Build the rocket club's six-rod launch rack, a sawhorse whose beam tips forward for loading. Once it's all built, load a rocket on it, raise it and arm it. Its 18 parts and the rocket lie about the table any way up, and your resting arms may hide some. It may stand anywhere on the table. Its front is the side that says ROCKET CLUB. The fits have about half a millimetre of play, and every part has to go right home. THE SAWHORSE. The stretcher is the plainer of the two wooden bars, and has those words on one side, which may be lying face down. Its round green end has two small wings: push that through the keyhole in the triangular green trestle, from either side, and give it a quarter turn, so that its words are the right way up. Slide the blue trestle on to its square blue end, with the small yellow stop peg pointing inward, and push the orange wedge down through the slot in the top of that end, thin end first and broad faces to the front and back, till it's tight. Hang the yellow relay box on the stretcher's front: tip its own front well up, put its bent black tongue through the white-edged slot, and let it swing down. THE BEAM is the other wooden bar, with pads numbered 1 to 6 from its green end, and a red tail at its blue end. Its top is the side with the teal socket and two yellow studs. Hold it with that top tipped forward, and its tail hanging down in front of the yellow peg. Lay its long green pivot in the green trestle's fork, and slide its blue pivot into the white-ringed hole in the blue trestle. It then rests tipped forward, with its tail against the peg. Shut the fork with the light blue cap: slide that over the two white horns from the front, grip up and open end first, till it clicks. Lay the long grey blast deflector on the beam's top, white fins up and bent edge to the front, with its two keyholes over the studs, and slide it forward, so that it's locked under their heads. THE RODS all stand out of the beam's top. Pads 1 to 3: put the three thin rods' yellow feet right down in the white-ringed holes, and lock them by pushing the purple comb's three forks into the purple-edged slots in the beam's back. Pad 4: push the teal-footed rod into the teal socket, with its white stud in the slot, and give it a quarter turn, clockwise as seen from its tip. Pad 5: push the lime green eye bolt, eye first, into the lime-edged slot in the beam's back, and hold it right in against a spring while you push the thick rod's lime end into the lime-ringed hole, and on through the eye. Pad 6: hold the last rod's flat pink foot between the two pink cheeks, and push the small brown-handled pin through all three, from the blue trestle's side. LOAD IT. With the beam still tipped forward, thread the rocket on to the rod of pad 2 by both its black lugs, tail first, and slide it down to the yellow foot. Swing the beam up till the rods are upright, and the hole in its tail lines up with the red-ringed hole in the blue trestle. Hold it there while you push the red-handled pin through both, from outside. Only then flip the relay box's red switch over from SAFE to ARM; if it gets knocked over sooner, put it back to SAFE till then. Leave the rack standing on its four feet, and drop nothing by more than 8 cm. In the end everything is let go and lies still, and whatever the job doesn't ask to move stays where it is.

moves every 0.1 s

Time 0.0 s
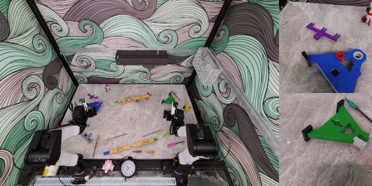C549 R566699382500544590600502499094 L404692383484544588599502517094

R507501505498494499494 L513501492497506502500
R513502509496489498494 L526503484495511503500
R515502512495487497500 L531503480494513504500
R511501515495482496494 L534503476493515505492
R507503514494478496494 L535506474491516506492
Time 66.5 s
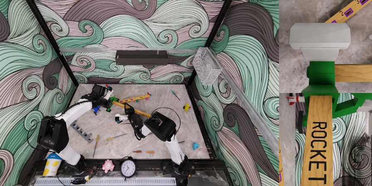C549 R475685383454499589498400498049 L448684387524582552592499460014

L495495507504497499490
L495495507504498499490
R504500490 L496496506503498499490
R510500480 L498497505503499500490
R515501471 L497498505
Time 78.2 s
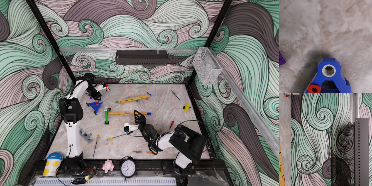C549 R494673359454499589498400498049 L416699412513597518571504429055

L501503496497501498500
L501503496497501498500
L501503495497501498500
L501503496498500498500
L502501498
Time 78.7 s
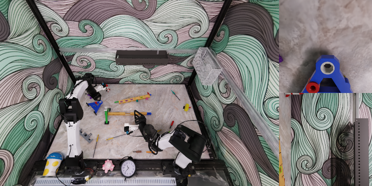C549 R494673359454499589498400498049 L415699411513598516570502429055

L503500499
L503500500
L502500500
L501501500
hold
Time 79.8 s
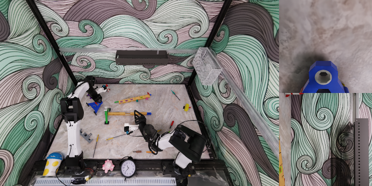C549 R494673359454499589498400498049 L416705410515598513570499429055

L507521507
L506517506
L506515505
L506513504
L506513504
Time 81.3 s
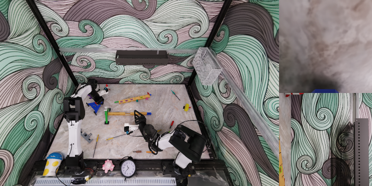C549 R494673359454499589498400498049 L418715412515598514570500429055

L503503500
L502502500
hold
hold
hold
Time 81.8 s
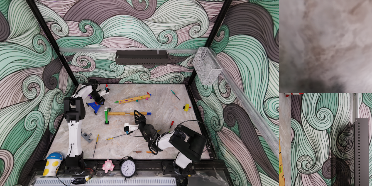C549 R494673359454499589498400498049 L419716412515598515570500429055

L499500500500500501460
L499500500499500501460
L499500500499500501463
L499500499499500501466
L499500500500500501466
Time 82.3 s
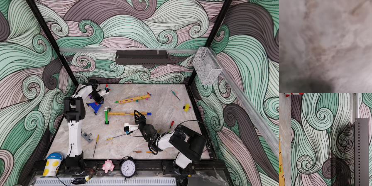C549 R494673359454499589498400498049 L419716412515598515570500429035

L499500501500500500466
hold
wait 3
L495489498
L491478495
L489468492
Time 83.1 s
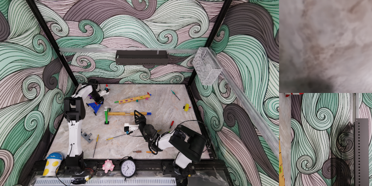C549 R494673359454499589498400498049 L419716411515598513570499429035

L489458491
L490460495
L491461498505500500490
L494464501506500500490
L496465502506500500490
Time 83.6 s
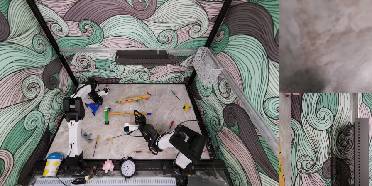C549 R494673359454499589498400498049 L417714409515598509570496429035

L496465502506500500490
L496465502506500500490
L496467504507500500490
L496474504506500500490
L498485503504500500490
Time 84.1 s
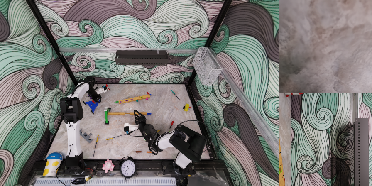C549 R494673359454499589498400498049 L416705410515598515570500429035

L500498501
L501506499
L501507499
L501507499
L501507499
L501506499
L501506500
L501506499
L501506499
L501506499
R494502500501493500500 L495500487499508502490
R488503500503486499500 L488494475499516503490
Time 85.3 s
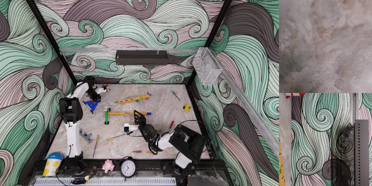C549 R493673359452499588498400498049 L416706408515598513568500426035

R483504499504480499500 L483484466500522505490
R480503497505477499500 L478466466505525505490
R476500493506474500500 L477454468508526505490
R474498491507473500500 L478455467508528506490
R473495491508472501496 L482464464506529506490
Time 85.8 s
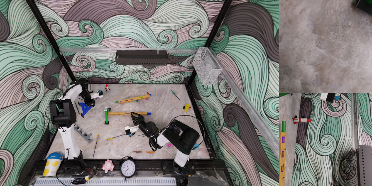C549 R488678359431500572495400495049 L408699394514598510544503410034

R473492491508472502500 L484472460503529507490
R473491491509472502500 L488476456502529507490
R474493490508472502500 L491476455503528507490
R481494491507479501500 L494479468503521506490
R482495491506480501500 L498480468503520506490
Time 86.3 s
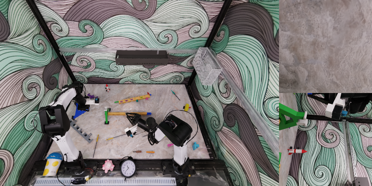C549 R480679358413496549498401489046 L405693379511599508513506401034

R483496491506479501500 L502483466503521506490
R485497495506483501500 L502488467502518505490
R486500495505482500500 L505485467503519505490
R485501493505481499500 L507485466504520506490
R487500495505483499500 L508488468503518505490
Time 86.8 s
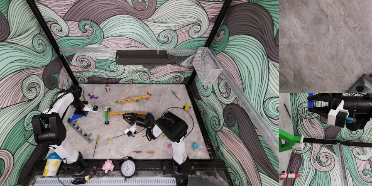C549 R474679356404493528502401483046 L407690365509599506491507401034

R487502495505482499495 L513488468503519505490
R486506494504481498495 L516489468504521506490
R488507495503484498500 L514493472503517505490
R488508495502483498500 L518493472503518505490
R488509495502481497500 L521494473503519506490
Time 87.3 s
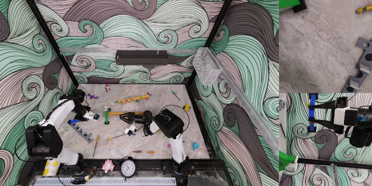C549 R469679354401492507507403478042 L414688353507600507468509406034

R490509498501484497500 L518496477502516505490
R490511497501483496500 L522496478502517505490
R489512495501482496500 L525498479502517505490
R490512497501484496500 L521499481502515505490
R489513496500483496500 L526499481502516505490
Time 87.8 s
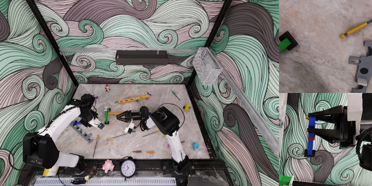C549 R464680353401493485511404474042 L426688345505600506445508417034

R488513494500481496500 L527499482503516505490
R489512495500484496500 L522499484503513505490
R494511496498489496500 L525500483503514504490
R499510497497494496500 L523499485503512504490
R500508499497497497500 L522499486503511504490
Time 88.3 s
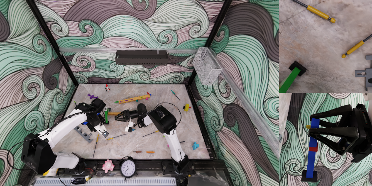C549 R461681352405495471514405473042 L438689337502600506427506432034

R499508501497499497500 L515498491503507503490
R499507502497499497500 L510498493503504503490
R499507502497500498500 L508499494503504503490
R499506502 L509499494503504503490
R500505502 L509499494503504502490
